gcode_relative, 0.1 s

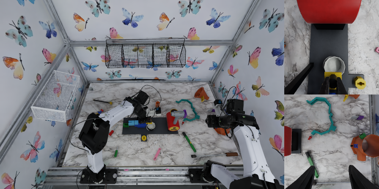R 246 -347 191, 47 0 -88, -1 -100 -1, 65. L 298 10 110, 0 -52 -86, -100 -1 0, 13. Camera -114 60 881, 63 0 -77, -1 -100 0

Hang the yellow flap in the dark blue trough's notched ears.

T1 G91 G1 X0.0 Y0.0 Z0.0 A0.0 B0.0 C0.0 S64.3
T2 G91 G1 X0.0 Y0.0 Z0.0 A0.0 B0.0 C0.0 S0.0
